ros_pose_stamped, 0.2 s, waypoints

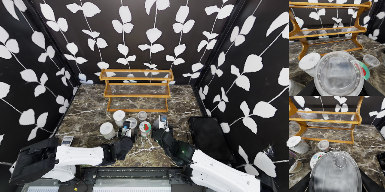R 234 -153 175, 86 14 -49, 14 -99 -4, 74. L 244 14 151, 94 -22 -25, -22 -97 0, 58. Camera -54 -59 797, 64 -1 -77, 0 -100 1
right_pose: {position: {x: 0.2340, y: -0.1529, z: 0.1745}, orientation: {x: -0.863, y: -0.050, z: -0.501, w: 0.050}}
right_gripper: {position: 0.0742}
left_pose: {position: {x: 0.2442, y: 0.0140, z: 0.1512}, orientation: {x: 0.784, y: -0.089, z: 0.610, w: 0.068}}
left_gripper: {position: 0.0582}

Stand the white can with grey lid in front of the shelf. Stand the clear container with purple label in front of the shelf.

right_pose: {position: {x: 0.2212, y: -0.1632, z: 0.1477}, orientation: {x: -0.864, y: -0.028, z: -0.502, w: 0.027}}
right_gripper: {position: 0.0604}
left_pose: {position: {x: 0.2269, y: 0.0124, z: 0.1284}, orientation: {x: 0.782, y: -0.064, z: 0.616, w: 0.065}}
left_gripper: {position: 0.0427}
